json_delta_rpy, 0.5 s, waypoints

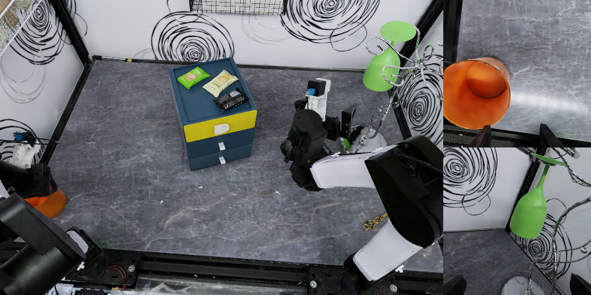R 386 -256 217, 79 -62 1, -58 -73 36, 92. L 143 436 131, 24 0 -97, 22 -97 6, 47. Camera -117 -7 763, 54 4 -84, 7 -100 0

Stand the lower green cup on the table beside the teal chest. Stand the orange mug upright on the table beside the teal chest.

{"right": {"position": {"x": 47.8, "y": -38.7, "z": 9.3}, "rotation": {"roll": 13.8, "pitch": -13.1, "yaw": -15.9}, "grip": 1.00}, "left": {"position": {"x": 12.5, "y": 12.7, "z": 10.4}, "rotation": {"roll": 3.9, "pitch": -4.3, "yaw": -0.3}, "grip": 0.50}}
